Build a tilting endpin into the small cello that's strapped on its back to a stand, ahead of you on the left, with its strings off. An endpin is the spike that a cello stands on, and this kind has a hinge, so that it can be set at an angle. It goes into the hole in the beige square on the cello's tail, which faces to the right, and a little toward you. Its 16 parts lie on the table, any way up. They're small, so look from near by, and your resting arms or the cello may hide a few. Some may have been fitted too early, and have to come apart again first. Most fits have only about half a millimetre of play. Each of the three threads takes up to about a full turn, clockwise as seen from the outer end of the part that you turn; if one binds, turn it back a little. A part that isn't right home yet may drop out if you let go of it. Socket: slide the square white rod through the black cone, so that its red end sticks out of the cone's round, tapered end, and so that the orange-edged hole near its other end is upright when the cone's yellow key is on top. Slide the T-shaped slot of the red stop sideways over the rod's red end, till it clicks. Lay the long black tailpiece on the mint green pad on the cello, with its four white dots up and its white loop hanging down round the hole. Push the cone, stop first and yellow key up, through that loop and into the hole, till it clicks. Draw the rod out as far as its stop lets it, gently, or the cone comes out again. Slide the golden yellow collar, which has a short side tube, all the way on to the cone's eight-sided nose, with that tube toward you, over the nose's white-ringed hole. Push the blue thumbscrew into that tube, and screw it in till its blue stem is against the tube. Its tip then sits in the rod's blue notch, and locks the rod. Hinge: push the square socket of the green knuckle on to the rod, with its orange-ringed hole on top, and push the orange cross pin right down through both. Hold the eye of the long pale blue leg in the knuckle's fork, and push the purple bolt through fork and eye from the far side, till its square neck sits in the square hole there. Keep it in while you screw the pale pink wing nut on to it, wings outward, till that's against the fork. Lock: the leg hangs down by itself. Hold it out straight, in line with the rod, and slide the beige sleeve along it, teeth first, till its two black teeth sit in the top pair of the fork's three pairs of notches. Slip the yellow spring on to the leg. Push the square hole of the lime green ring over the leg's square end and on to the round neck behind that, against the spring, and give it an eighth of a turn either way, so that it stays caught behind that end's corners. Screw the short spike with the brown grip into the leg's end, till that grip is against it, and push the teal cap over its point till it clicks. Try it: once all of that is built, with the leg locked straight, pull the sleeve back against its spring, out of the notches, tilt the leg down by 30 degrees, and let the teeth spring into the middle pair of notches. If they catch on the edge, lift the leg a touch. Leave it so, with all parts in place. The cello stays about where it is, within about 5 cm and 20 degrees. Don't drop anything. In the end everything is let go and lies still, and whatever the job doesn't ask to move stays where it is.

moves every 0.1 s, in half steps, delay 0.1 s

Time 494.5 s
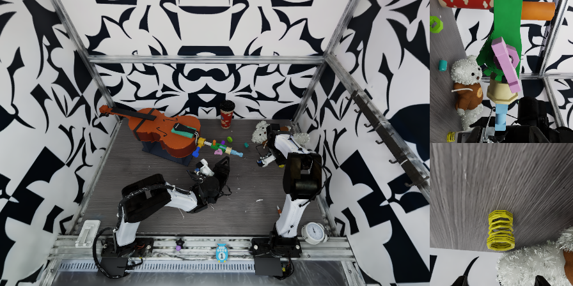C553 R592713380548586515471499596050 L518687364538500593503400499034

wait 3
R507514504500498500495
R513526506500498500495
R516528509
R515532513501496499500
R512532516
R511532515
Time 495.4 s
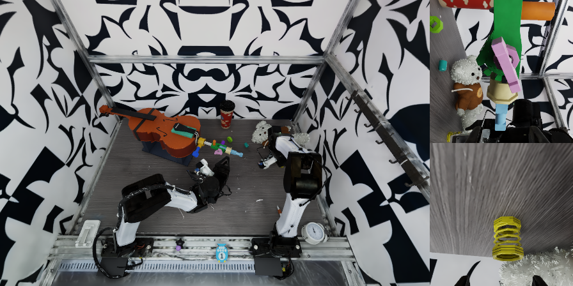C553 R594717380548586514471501596046 L518687364538500593503400499034

R511528515
R511524515
R509522517
R508524515
R508524512
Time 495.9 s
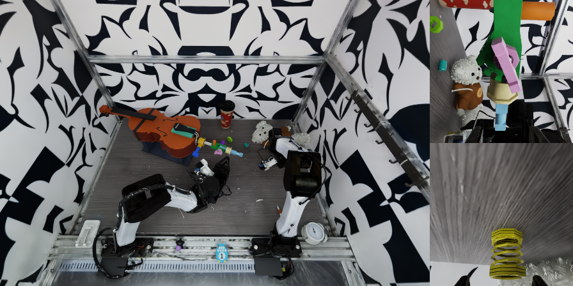C553 R596721380549586515470501595046 L518687364538500593503400499034

R505520510
R503514508
R502510510
R500508508
R500508508
